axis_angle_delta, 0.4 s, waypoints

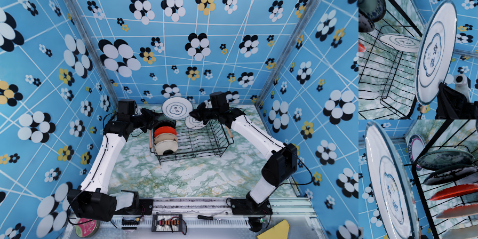R 399 -5 283, 46 73 -51, -28 -43 -86, 4. L 342 171 317, 60 -62 -51, 37 -35 86, 36. Camera -134 56 882, 64 1 -77, 0 -100 -1

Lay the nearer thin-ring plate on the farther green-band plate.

right gripper: 0.0
left position: 4.2 -3.9 -3.4; rotation: 0.70 -0.71 -0.03 1.8
